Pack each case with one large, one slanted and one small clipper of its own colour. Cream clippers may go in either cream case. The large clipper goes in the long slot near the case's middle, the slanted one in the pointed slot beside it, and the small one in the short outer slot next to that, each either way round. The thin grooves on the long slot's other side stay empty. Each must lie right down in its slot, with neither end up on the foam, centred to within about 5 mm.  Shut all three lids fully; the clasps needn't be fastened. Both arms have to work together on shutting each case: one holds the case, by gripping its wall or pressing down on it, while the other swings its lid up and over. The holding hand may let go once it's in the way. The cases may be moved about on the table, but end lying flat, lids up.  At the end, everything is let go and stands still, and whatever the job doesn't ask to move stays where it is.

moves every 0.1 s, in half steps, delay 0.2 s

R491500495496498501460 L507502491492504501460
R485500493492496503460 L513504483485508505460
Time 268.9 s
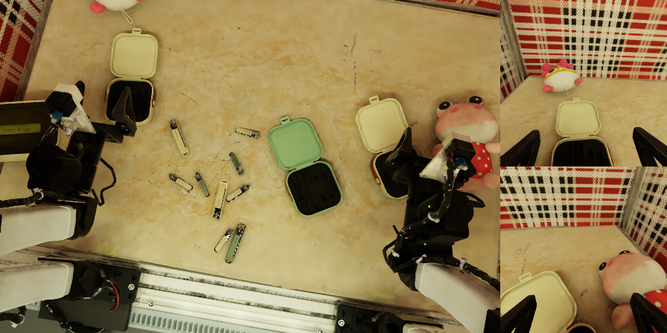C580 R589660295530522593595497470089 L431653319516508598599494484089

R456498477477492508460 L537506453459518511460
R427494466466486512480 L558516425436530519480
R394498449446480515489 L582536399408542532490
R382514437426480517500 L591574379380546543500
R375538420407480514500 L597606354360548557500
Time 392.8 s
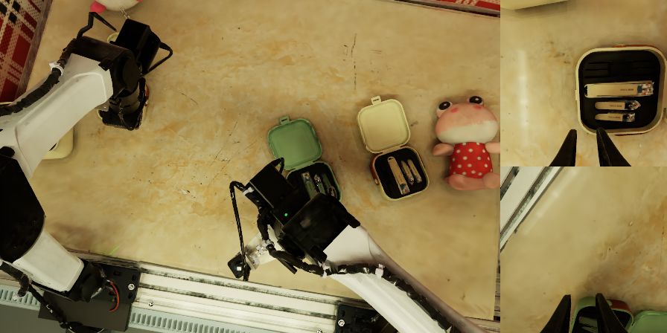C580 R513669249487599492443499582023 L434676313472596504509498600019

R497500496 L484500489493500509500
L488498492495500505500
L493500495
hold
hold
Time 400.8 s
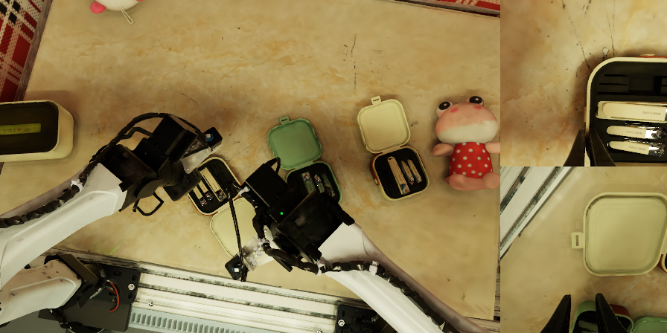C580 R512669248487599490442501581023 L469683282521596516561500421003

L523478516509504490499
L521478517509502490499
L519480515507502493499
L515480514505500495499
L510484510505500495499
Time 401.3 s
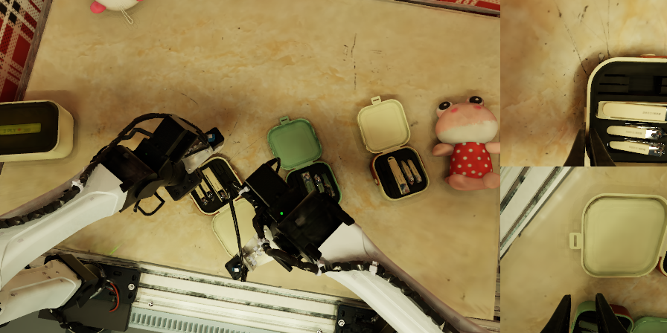C580 R512669248487599490442501581023 L471683282523596517559500419003

L505490505
L498496500
hold
hold
L496502499
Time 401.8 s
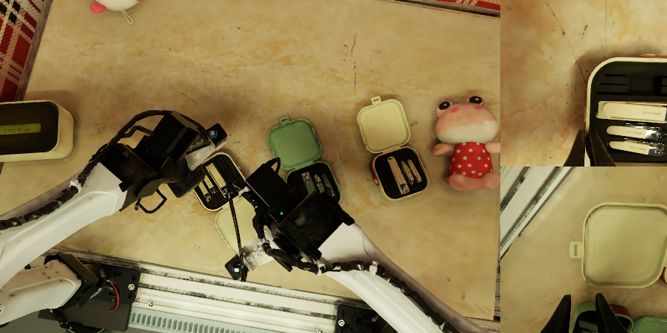C580 R512669248487599490442501581023 L473680284526595519559500419003

L496504499
L495504497
L495504497
L497504496
L495504497
L495504497
L497508496
L500510498
L500518500
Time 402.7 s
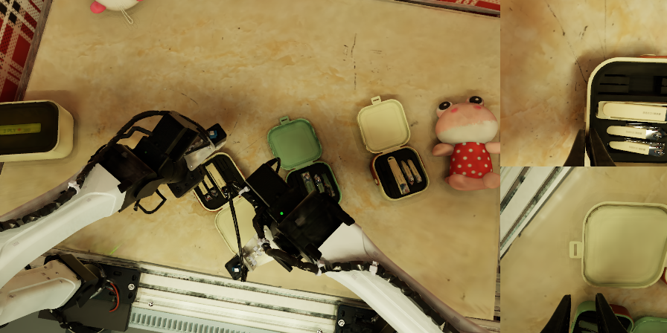C580 R512669248487599490442501581023 L473680284526595519559500419003

L500526502
L500528502
L501526504
L503520504
L502516502
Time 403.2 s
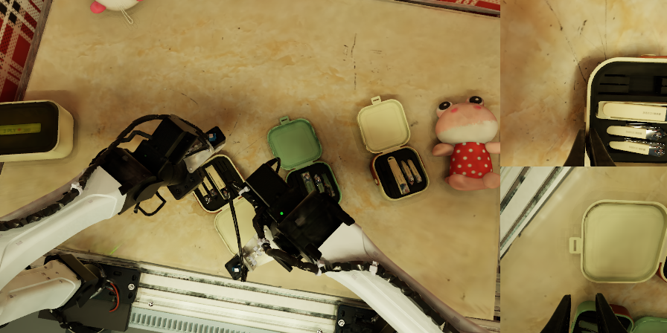C580 R512669248487599490442501581023 L472682283527594520559501419003

L500516500
L498516500
L498516498
L498514498
L498508500
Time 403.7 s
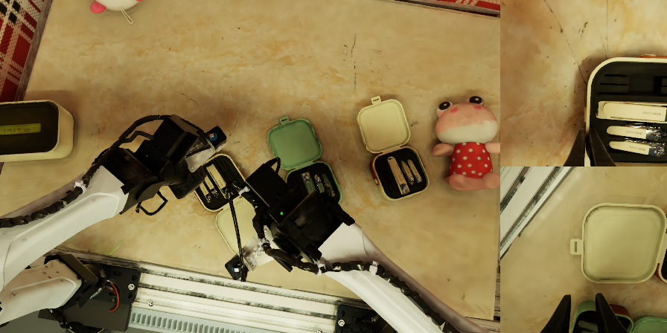C580 R512669248487599490442501581023 L473683284527594520559501419003

L498508500
L498506498
L498506498
L498506498
L498506498
L498506498
L498506498
L498506498
L498506498
R498500498 L498506498
R495500497504502497500 L498506498
R490510491507504493500 L498506498
R485520486508506488500 L498506498
R490546488508506488500 L498506498
R496570490506508487500 L498506498
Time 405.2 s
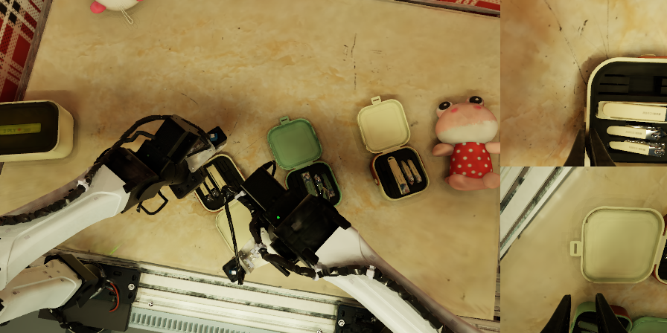C580 R511669247488599492441500581023 L473684284527594520559501419003

R505580495502508489500 L498506498
R506576501499506492500 L498506498
R505562503499506494500 L498506498
R503550504499504496500 L498506498
R504540501499504494500 L498506498
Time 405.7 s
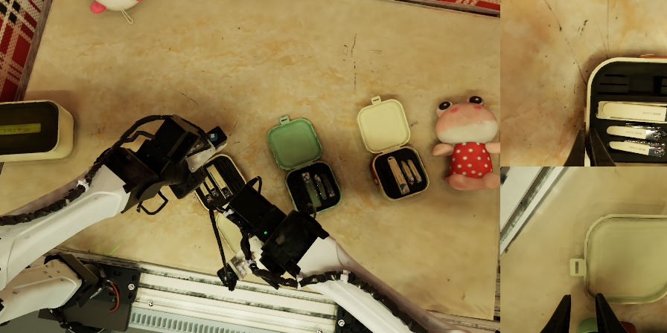C580 R510678245492600495443499582023 L473684284527594520559501419003

R508536497497502494500 L498506498
R511532494497502492500 L498506498
R513530492495502493500 L498506498
R513528492495502493500 L498506498
R513526492494502491500 L498506498
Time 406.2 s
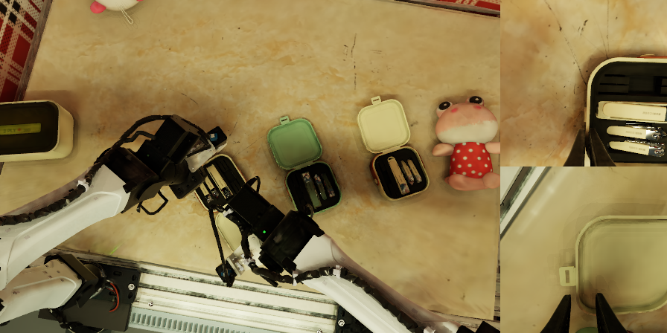C580 R509680246491600497444497583023 L473684284527594520559500419003

R514526489494502491500 L498506498
R514526489494502491500 L498506498
R513522492495500493500 L498506498
R507512495 L498506498
R502504500 L498506498
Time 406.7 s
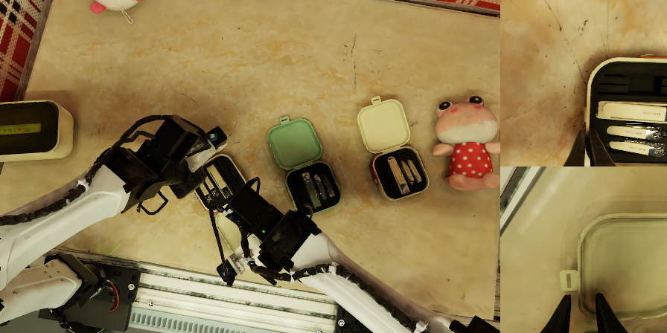C580 R509683246493600496444499583023 L473684284527594520559500419003

L498506498
L498506498
L498506498
L498506498
R502500500500500500495 L498506498
R502500500500500500495 L498506498
R500500500500500500495 L498506498
R500500500500500500495 L498506498
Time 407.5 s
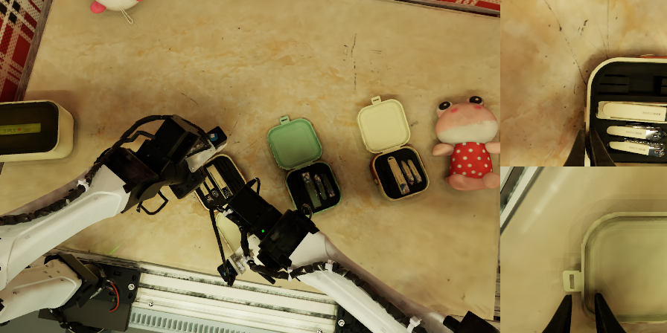C580 R510684245494600496444500583020 L473684284527594520559500419003

R500500500500500500495 L498506498
R500500500500500500495 L498506498
R500500500500500500495 L498506498
R500500500500500500495 L498506498
R500500500500500500495 L498506498
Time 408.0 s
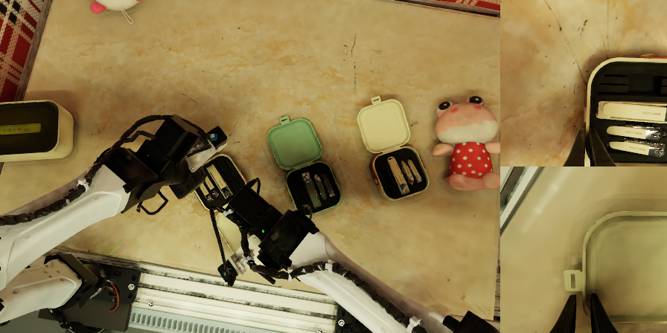C580 R510684245494600495444500583012 L473684284527594520559500419003

R500500500500500500495 L498506498
L498506498
L498506498
L496506499
R500500498498500500509 L496506499
R500486500 L498506498
R500472500 L498506498
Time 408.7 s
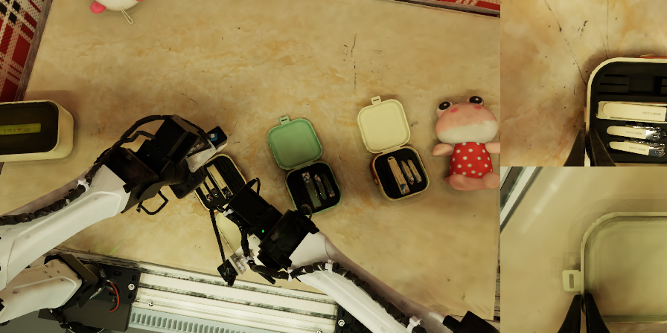C580 R510684246494600496444500583004 L473684284527594520558500419003

R495444505 L498506498
R490416512 L496506499
R480398526 L491506497
R470392540503500506500 L489506498499498506499
R469410542505502507500 L489506498499498506499
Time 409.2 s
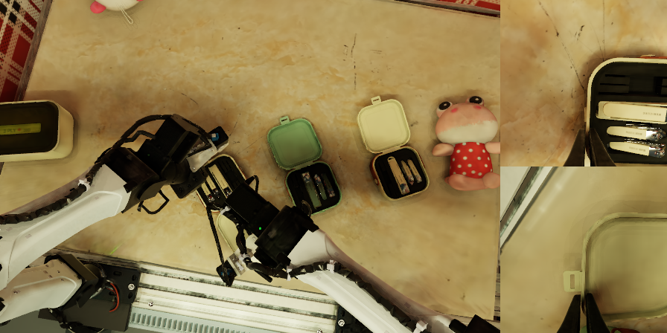C580 R510680245496600493444503583005 L474684284529594520558499418003

R469432542505502507509 L489506498497498507499
R479464530505500505500 L491506495497498505499
R485484519505500503496 L491506495
R488492514 L491506495
R500500500500500500500 L491506495
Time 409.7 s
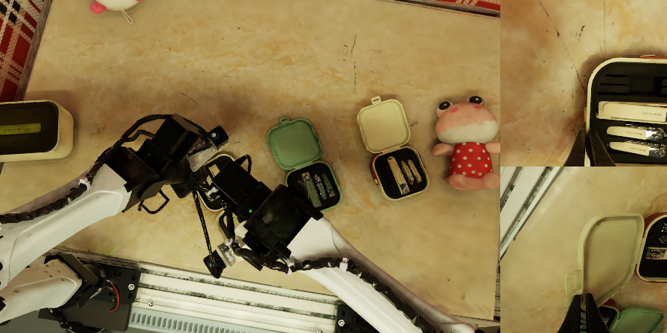C580 R507665250496600493444504583002 L474684284528594520558500418003

R500500500 L493506493
L493506493
R500500500500500500509 L493506493
R495496509512500508540 L491506495
R491492518523500518540 L491506495
R492496514540500530528 L491506493
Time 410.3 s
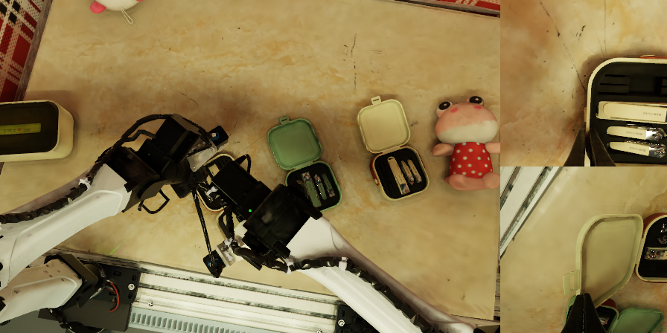C580 R506665250496600493444503583009 L474684284528594520558500418003

R486492511553500540507 L493506493
R469494509558500541500 L493506493
R448498517554500542500 L493506493
R426488543542504533500 L493506493
R417476561531506527500 L493506493
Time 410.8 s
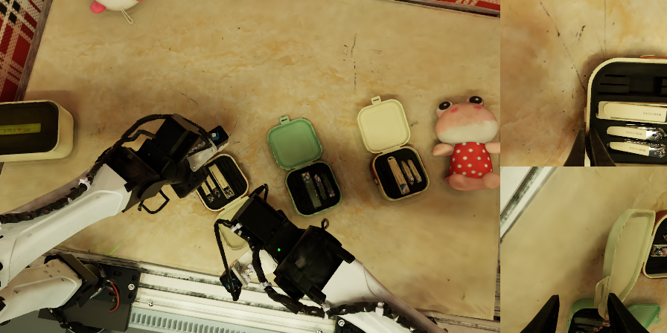C580 R510670247487599508443486581045 L474684284528594520558500418003

R418446575522506523500 L491506493
R426430576517504517500 L491506495
R432424579513502514500 L491506493
R442432577510502510500 L493506493
R453454569507500507500 L493506493
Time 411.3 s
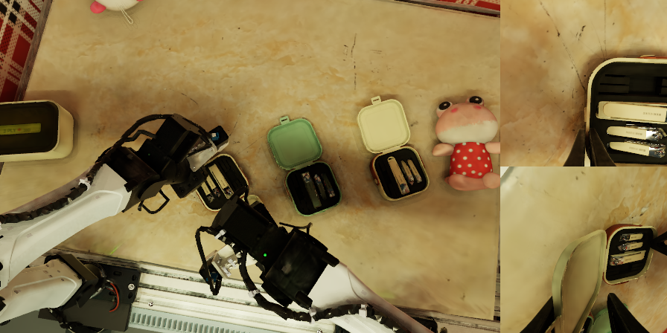C580 R499668253477595523446468578045 L474684284528594520558500418003

R461470557507498505500 L493506493
R467478544505498505500 L493506493
R468480540505498505500 L493506493
R473482531505498507500 L493506493
R478484524505498507500 L493506493
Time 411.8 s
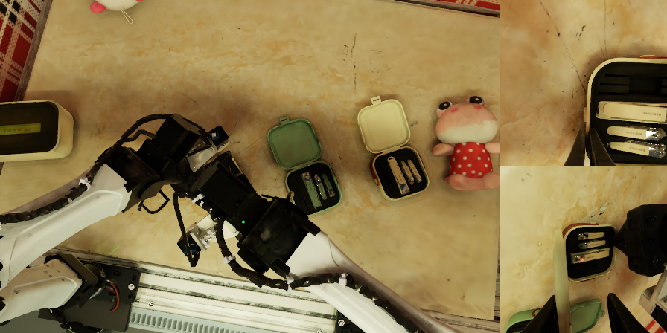C580 R491662265475593526448464577045 L474684284528594520558500419003

R481484519505498507500 L491494493
R481482519505498507500 L491484493
R479480520503498508500 L491462493497500505514
R479482520503498506500 L490440491497500505513
R476482524503498506509 L489436498500500502509
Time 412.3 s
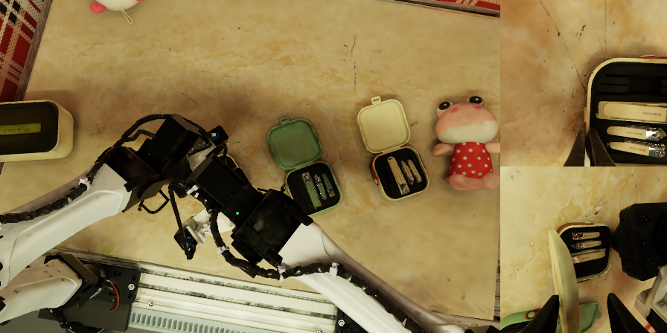C580 R489662268475593526448465577045 L473684284527594519558500419004

R474484525503498508509 L489436508
R469490534499498506511 L466444528506500497500
R466494540496498503506 L445450548
R461502547494498501506 L426448567505502495500
R461510545492498499500 L423446572507508493500
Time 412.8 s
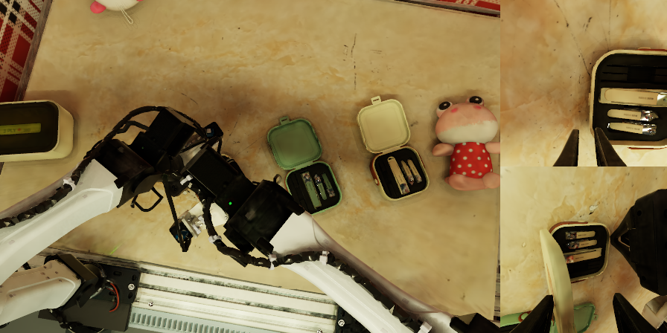C580 R487662271476594525447466578058 L469679285523596517560500420014

R464520541489496498500 L432450566505512493500
R466528538487496496500 L441458557503516493500
R469534532485496496500 L469468532501516496500
R474538527483498495500 L488474512501516494500
R477538520483498495500 L504474499503514493500
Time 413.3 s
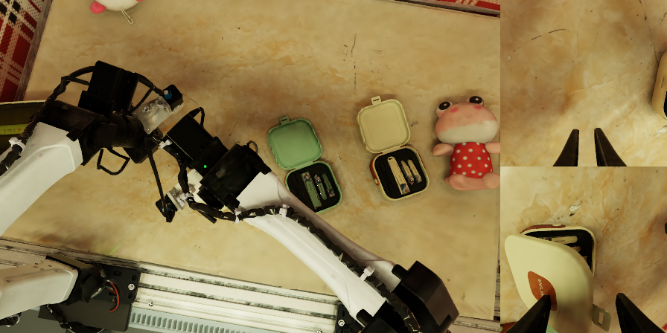C580 R481668280481596519446473580061 L452674300523595519564501423014

R481538518483498495500 L512474498503510493500
R486536511485496494500 L512474500503508493500
R489532506485496496500 L513474502503506493500
R492524501490496500500 L511474502505506493500
R492516501494498501500 L511476504505504495500
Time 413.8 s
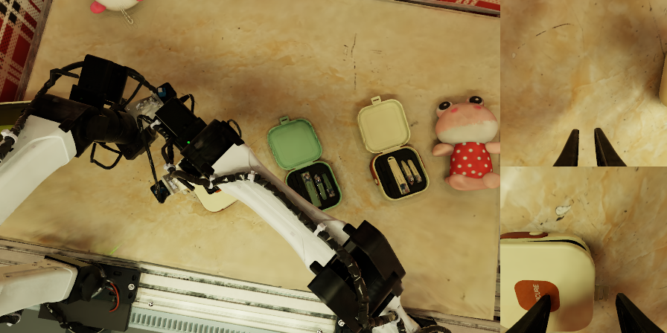C580 R478677285487599510445485582061 L450674300523596517560500420014

R492506501 L506482501503502495500
R492504501 L504484501
R492504501 L503486504
R492504501 L500492502
R492504501
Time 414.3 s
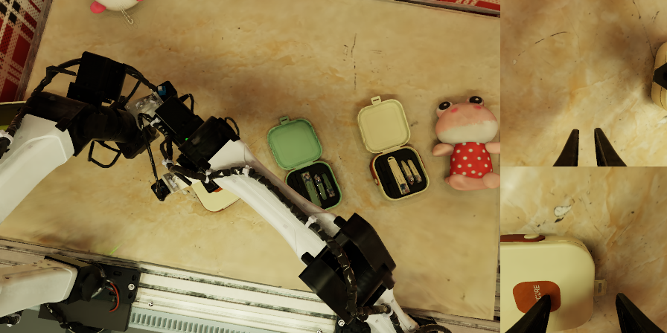C580 R478680285488599507445487582061 L451671300526595518559499419014

R494504501
R496504499
R496504499
R496504501
R498504502
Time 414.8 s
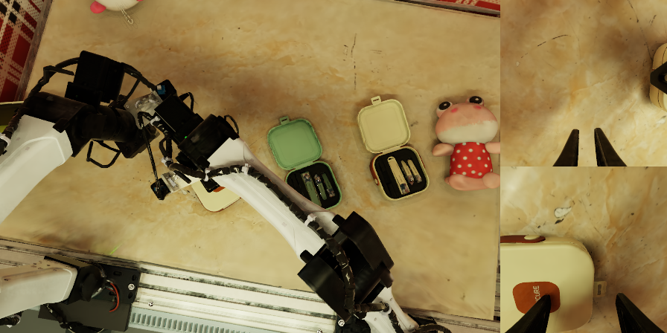C580 R477680285488599506444488582061 L451671301527595518559499419014

R498504502
R498504502
R498504502
R498504502
R500504502
R500504502
R498504502
R500494502
R503482504500502502500
R518456509498510502464
R532430511497518505464
R565424521491536510481
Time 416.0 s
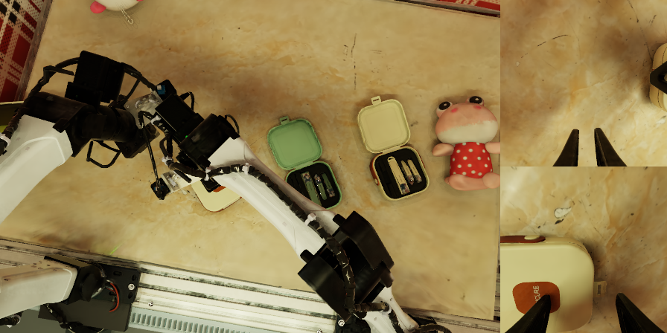C580 R477680285487599506445488582061 L451671301527595518559499419014

R593422525490552512500
R627424531489572518500 L506502497500502500508
R640422535492584524500 L509502494500502500508
R642426545497592531500 L528502485500504500505
R637432552502596534500 L545502476500506502500
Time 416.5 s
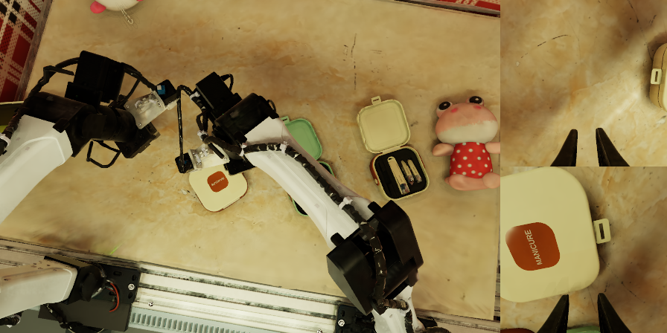C580 R494678291486599501470495595027 L451671301527595518559499419019

R633440554506596537500 L574502459500510502500
R629442555508596537500 L589504450500510502500
R628442557514596536500 L610506441500510502500
R624440562518594535500 L621506437500510502500
R611440558522586531500 L633506435502510502500
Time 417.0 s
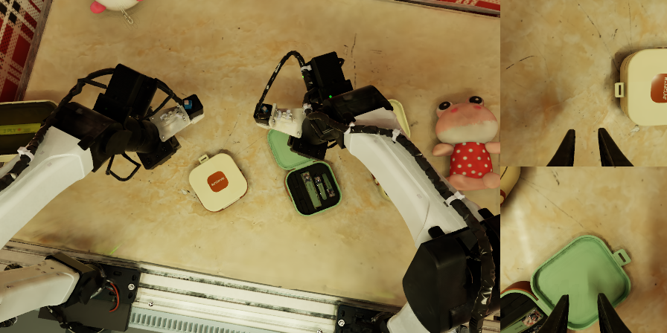C580 R527676300474596509533500594027 L465670293529595515550499413021

R597438554523576528500 L637506438502508502500
R569440545524560522500 L643506445502506502500
R547440535523544516500 L645506449504506501500
R521440525520528511500 L645508447504506501500
R509440519518516509500 L645508445504506501500
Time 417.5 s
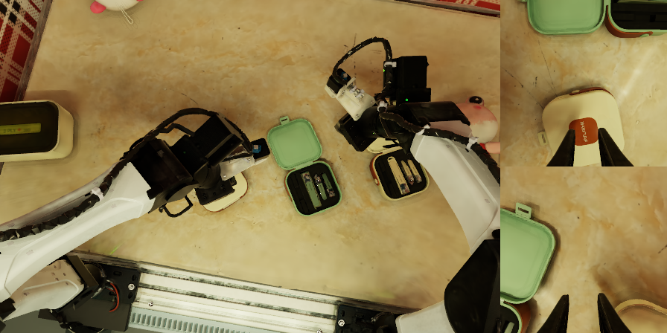C580 R550676307472592528574502568027 L490670277530595510536499407021

R502442514515510506500 L637510448502506502500
R499444508513506504500 L625512450502506502500
R499446504513504504500 L598514457501504506500
R499446504513504504500 L577518462501502508500
R499446504513504502500 L549528475501500508500
